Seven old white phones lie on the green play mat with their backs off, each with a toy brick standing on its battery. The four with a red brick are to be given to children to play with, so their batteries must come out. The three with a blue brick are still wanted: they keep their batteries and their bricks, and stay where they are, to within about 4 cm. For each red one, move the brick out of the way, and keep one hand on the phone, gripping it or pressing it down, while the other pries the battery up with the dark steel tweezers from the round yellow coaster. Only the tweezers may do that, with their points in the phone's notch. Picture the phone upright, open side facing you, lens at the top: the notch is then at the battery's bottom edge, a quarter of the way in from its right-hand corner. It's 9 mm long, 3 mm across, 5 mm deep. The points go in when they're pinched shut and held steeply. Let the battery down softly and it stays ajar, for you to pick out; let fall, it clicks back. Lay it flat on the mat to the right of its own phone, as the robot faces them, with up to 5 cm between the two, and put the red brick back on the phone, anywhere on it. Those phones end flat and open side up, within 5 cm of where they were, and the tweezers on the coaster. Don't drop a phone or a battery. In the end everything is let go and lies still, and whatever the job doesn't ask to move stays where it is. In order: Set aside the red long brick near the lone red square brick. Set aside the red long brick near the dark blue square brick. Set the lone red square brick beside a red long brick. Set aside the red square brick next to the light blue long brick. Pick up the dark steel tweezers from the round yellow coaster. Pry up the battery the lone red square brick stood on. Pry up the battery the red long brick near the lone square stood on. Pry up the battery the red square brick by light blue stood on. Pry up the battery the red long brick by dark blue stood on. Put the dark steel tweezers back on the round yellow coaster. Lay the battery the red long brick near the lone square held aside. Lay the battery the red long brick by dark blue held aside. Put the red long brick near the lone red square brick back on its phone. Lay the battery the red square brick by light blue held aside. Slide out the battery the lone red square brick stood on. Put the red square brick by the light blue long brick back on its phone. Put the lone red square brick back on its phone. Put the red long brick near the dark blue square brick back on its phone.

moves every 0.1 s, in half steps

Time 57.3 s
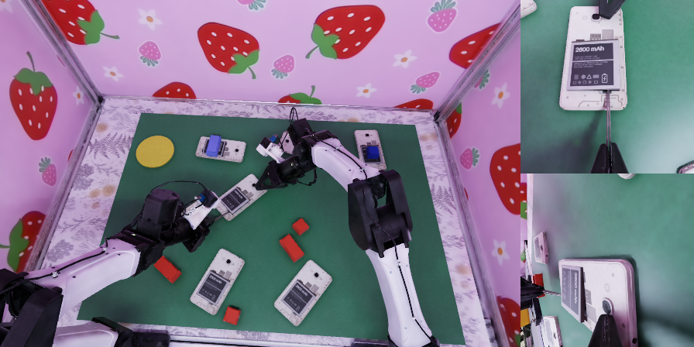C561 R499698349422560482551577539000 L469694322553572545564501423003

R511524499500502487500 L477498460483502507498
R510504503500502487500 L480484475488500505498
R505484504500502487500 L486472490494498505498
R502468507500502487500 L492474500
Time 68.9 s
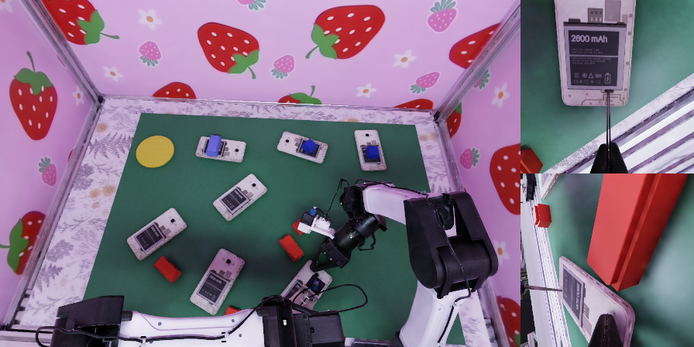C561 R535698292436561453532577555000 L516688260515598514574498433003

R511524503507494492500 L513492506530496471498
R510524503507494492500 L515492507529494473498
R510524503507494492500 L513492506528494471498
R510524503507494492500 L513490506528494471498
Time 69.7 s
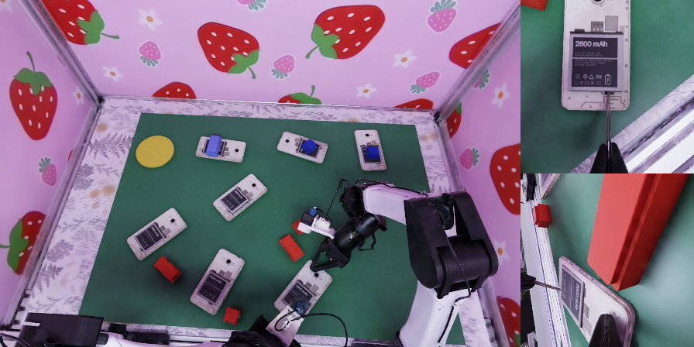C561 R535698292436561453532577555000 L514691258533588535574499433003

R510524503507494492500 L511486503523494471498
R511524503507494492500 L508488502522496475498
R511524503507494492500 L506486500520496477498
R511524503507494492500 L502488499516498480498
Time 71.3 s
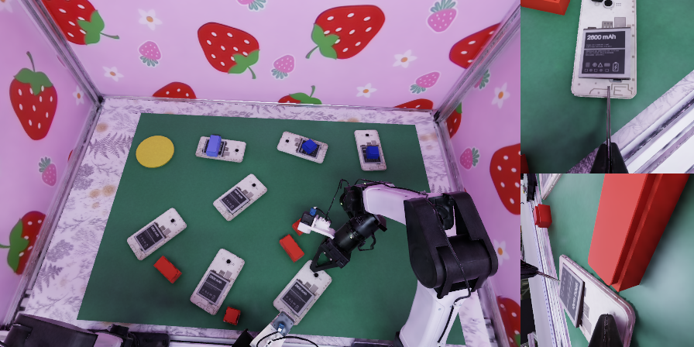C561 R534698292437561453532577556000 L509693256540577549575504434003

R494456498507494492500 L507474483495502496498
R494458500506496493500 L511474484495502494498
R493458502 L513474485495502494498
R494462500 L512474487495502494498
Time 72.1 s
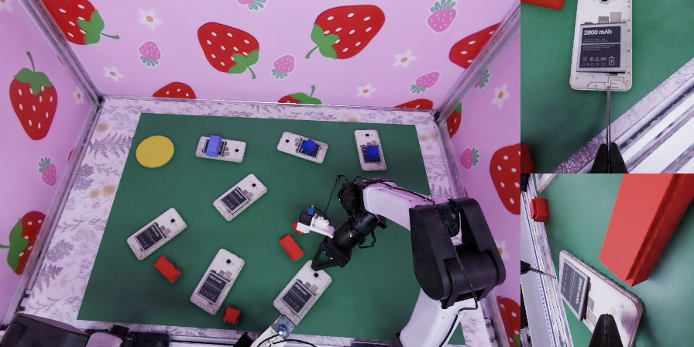C561 R535695292441566453533572561000 L508691254539579547574503433003

R492478498 L510490501500500494498
R495488496 L508494502
R494496498 L506498502
R496498501 L506498502
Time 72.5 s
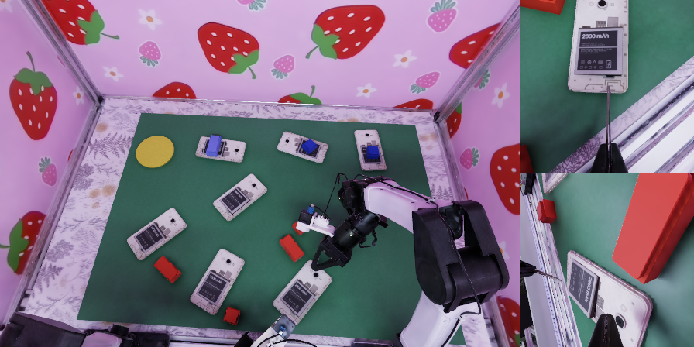C561 R534693292441565453534573559000 L509690254540579547574502433003

R497500503 L503498503
hold
hold
hold
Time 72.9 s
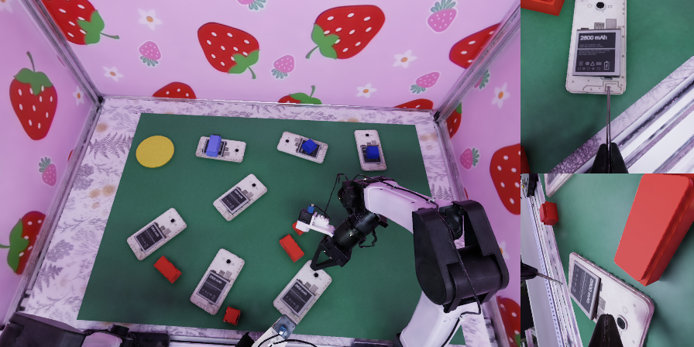C561 R534693292440565453533574559000 L509690253541578546574501433003

hold
R497474497494504498500 L480484502501500511498
R493448496491506495500 L459468504501500519498
R454442501484506491500 L424450509487496529498
R417446506479504485500 L394442512474490536498
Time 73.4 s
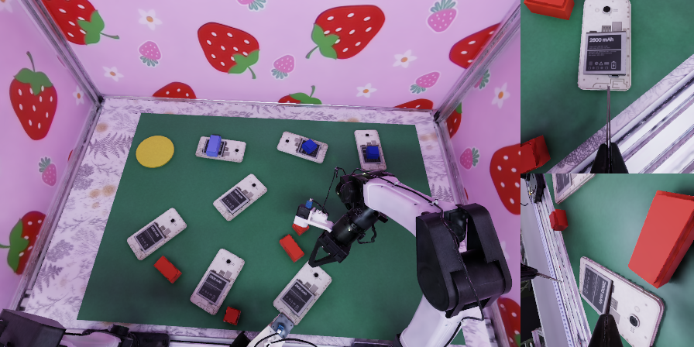C561 R530687293441565452535574557000 L505683254537581545574503433003

R375466506476500482500 L352458512458490544498
R354484506473500479500 L322478509445490550498
R352510508470500476500 L315500505437492544498
R357526511471500477500 L316516499431494536498
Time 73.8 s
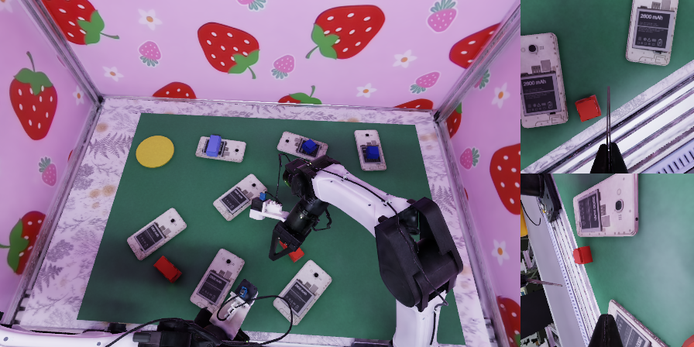C561 R509682295448565445536575556000 L489674259527592530579496439003

R378538516479500481500 L344542499434494532498
R397548515484502485500 L373554499439494530498
R431560506489502488500 L428552497450502533498
R452570500493504494500 L468542497458506535498
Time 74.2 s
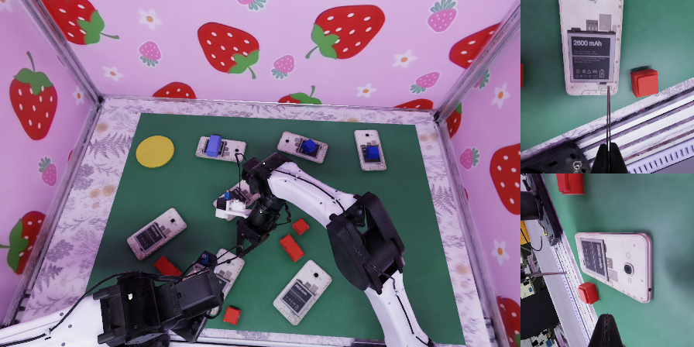C561 R488688298454565440539576552000 L468678266513599506587492452003

R475554493 L497528491468510530498
R485534493500502500500 L508516494477506520498
R493524496 L503506490484502510498
R497520497 L495502488488500505498
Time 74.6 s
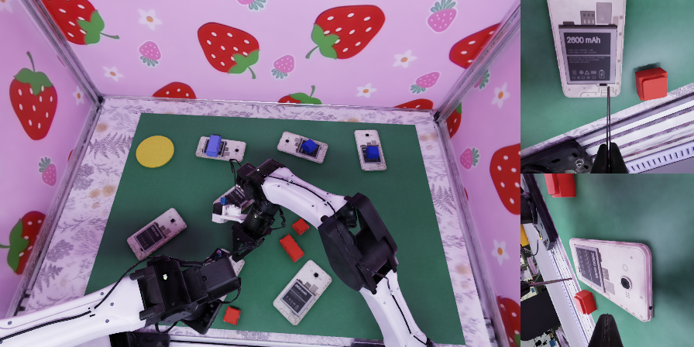C561 R486691296454565439540576551000 L470681267504600498587495450003

R498518499 L491502487490500505498
R498518499 L489504486490500505498
R498516501 L489504486489502507498
R498516501 L489504486490502505498
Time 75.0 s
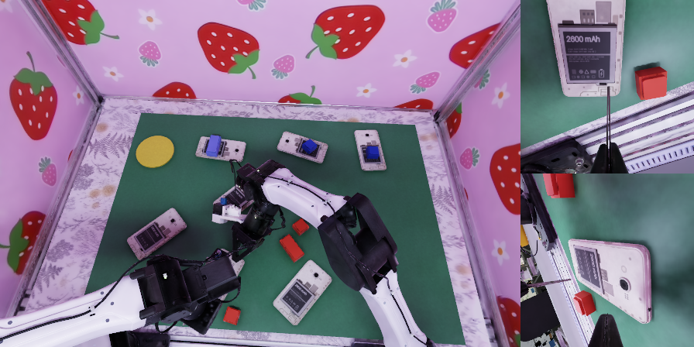C561 R486691296454565439540576551000 L470681266504600496587495450003

R498514499 L491504489492500506498
R500512500 L494502492494500505498
R500510500 L497502495
R500508500
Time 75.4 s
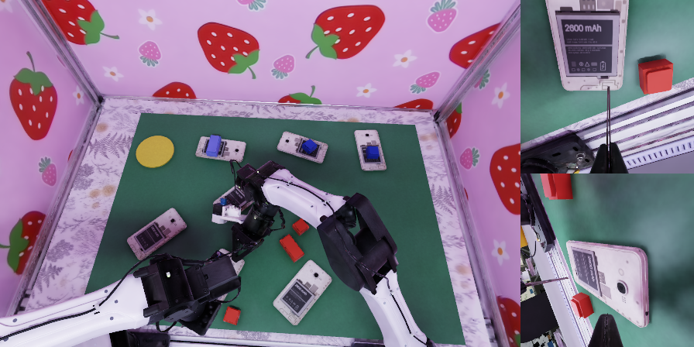C561 R486692297453565440540576551000 L469681265501600493587496450003

R501506498
R501506498
R502506499
R502504499
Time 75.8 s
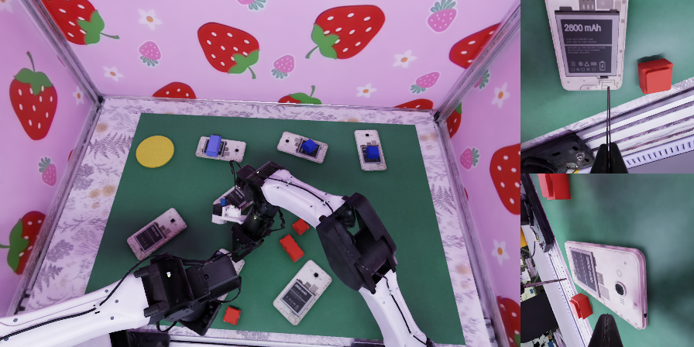C561 R486693297453565440540576551000 L469681265501600493587495450003

hold
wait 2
R494516498 L506506508501496498498
R489532497502500501500 L512512516501494498498
R495542503 L508514515500494500498
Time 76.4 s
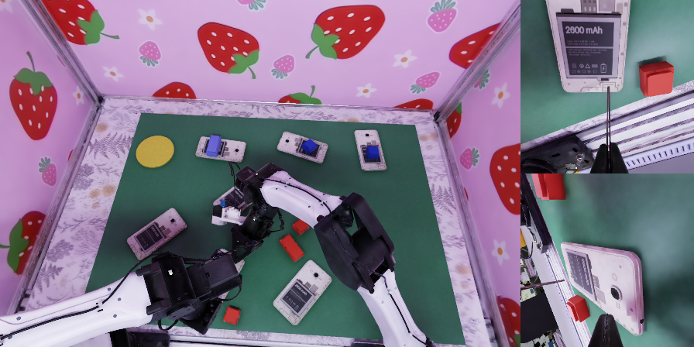C561 R486694296454565440540576551000 L469682266501600493587496451003

R504542507505498504500 L503512511499496502498
R506532508503500503500 L503506505
R507522506502500501500 L501504502
R507522506 L503502503
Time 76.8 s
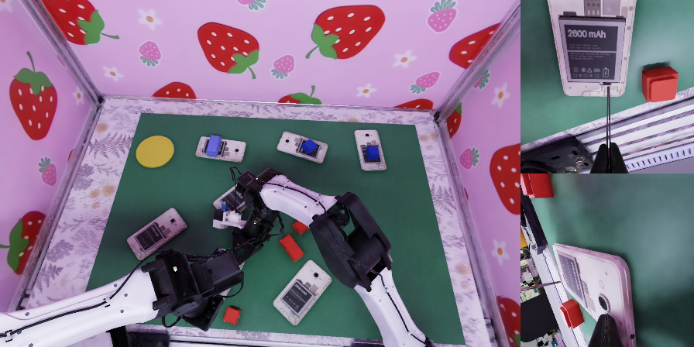C561 R485698295453563438540578549000 L469683267500600492588497452003

R507520506507498498500 L503502503
R508520507507498498500 L503502503
R508520507507498498500 L503502503
R508520509507498496500
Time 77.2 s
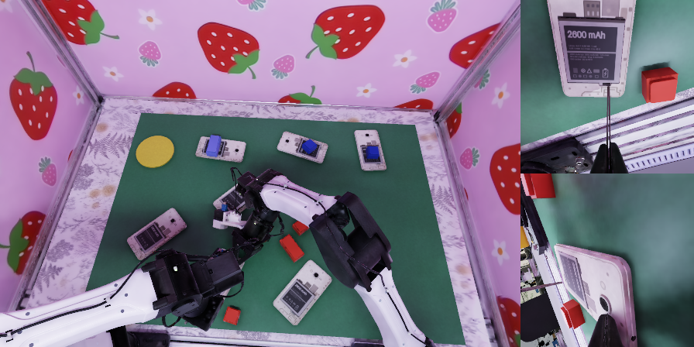C561 R485698295452562438539579548000 L470683267500600492588496453003

R510520509507498496500
R510520509507498496500
R508520507507498496500
R509518505506498495500
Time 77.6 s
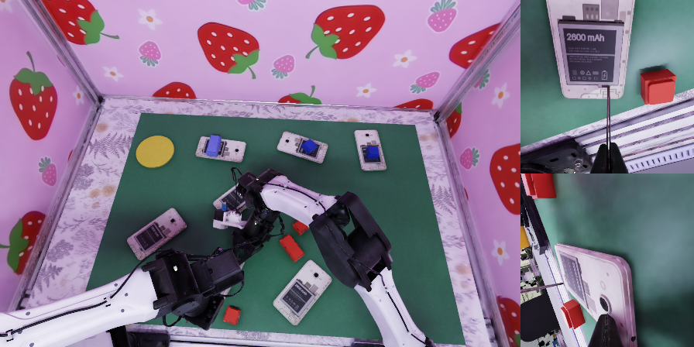C561 R485698295451561438539579548000 L470683267500600492588496453003

R509518505506498493500
R508518507506498493500
R508518507506498493500
R508518507506498493500
R508518507506498493500
R508518507506498493500
R508518507506498493500
R508518507506498493500
R508518507506498493500
R508518507506498493500 L495512496496500507498
R508518507506498493500 L493522496493500515498
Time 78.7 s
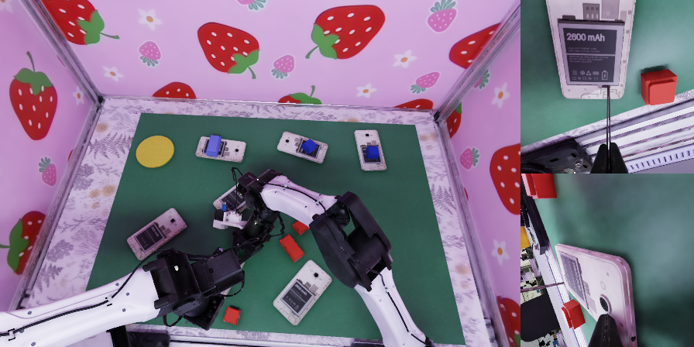C561 R485698295451561438538579548000 L470684267499600492588497453003

R508518507506498493500 L493520496494500513498
R508518507506498493500 L494510498496500507498
R508518507506498493500 L493502496
R508518507506498493500 L493502496
R509516505506498493500 L493502496
R507516504506498493500 L493504496
R507516504506498493500 L493502496
R509516505506498493500 L493502496
R508516507506498493500 L493502496
R508516507506498493500 L493502496
R507516504506498493500 L493502496
R507516504506498493500 L493502496
R509516505506498493500 L493502496
R510520507506498493500 L503502509506498500498
R511524505506498493500 L513502521513498498498
R511526505506498493500 L506504514521496494498
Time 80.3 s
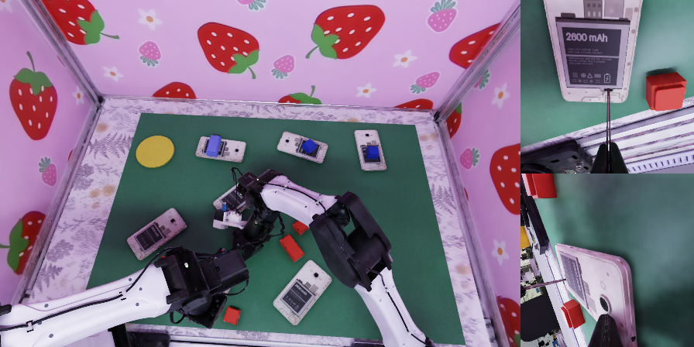C561 R485698295451561438538579548000 L470686267496599490588499453003

R511524505506498493500 L502508507526496491498
R509524505506498493500 L498510506534496485498
R510524503506498493500 L498510506536494484498
R510524503506498493500 L498510506536492484498
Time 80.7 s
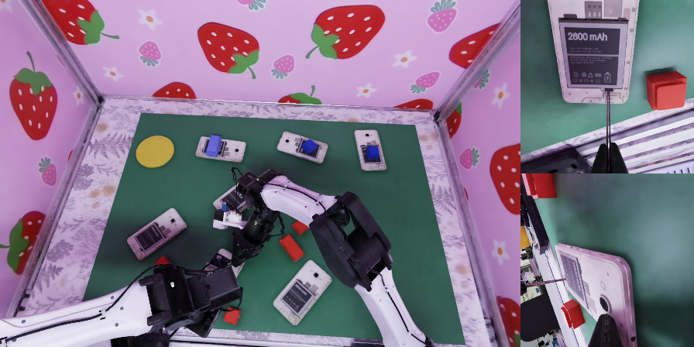C561 R485698295451561438538579548000 L469686266500600500587500451003

R510524503506498493500 L498510506534492483498
R510524503506498493500 L498510508535492481498
R510524503506498493500 L498510508533490481498
R510524503506498493500 L498510508533490481498
